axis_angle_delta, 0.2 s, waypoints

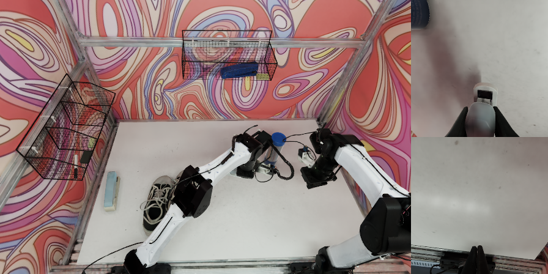R 260 -301 147, -1 0 -100, 17 -99 -1, 0. L 367 -82 79, 22 -6 -97, -95 22 -23, 27. Camera -132 95 884, 65 -2 -76, -2 -100 0

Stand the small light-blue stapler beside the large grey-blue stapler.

right position: 0.0 0.0 0.0; rotation: 0.10 -0.99 -0.12 0.1
left position: -0.1 0.1 -0.9; rotation: 0.59 0.81 -0.06 1.1; gripper: 0.0
